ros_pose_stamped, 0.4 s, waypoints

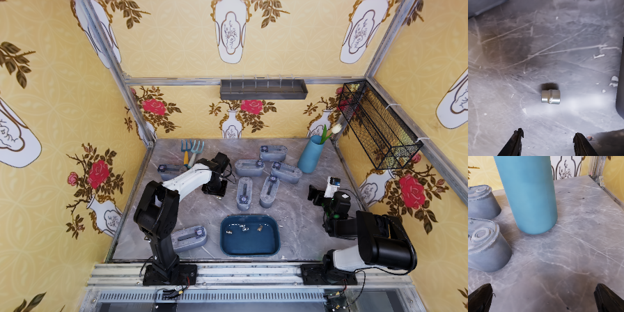R 337 -351 80, 93 -7 -36, -12 -98 -12, 92. L 320 137 79, 15 -3 -99, -20 -98 0, 46. Camera -135 48 886, 64 1 -76, 0 -100 -1
right_pose: {position: {x: 0.3373, y: -0.3511, z: 0.0804}, orientation: {x: -0.821, y: 0.086, z: -0.564, w: 0.016}}
right_gripper: {position: 0.0916}
left_pose: {position: {x: 0.3204, y: 0.1373, z: 0.0795}, orientation: {x: 0.992, y: -0.100, z: 0.074, w: 0.007}}
left_gripper: {position: 0.0462}

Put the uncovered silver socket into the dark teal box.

right_pose: {position: {x: 0.3374, y: -0.3511, z: 0.0806}, orientation: {x: -0.821, y: 0.086, z: -0.564, w: 0.016}}
left_pose: {position: {x: 0.3292, y: 0.1308, z: 0.0390}, orientation: {x: 0.987, y: -0.132, z: 0.089, w: 0.014}}
left_gripper: {position: 0.0464}
